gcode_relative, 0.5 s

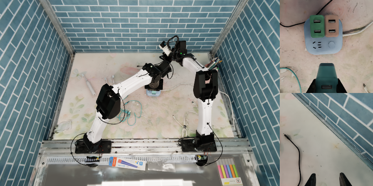R 601 -131 123, 62 53 -58, 73 -66 17, 33. L 322 -54 136, 25 -12 -96, -14 -99 9, 26. Camera -157 50 930, 49 -2 -87, -2 -100 1

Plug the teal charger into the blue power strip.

T1 G91 G1 X-0.4 Y0.0 Z0.0 A-0.1 B0.1 C-0.1 S32.0
T2 G91 G1 X8.2 Y-0.5 Z-9.3 A0.0 B-0.1 C0.1 S0.0
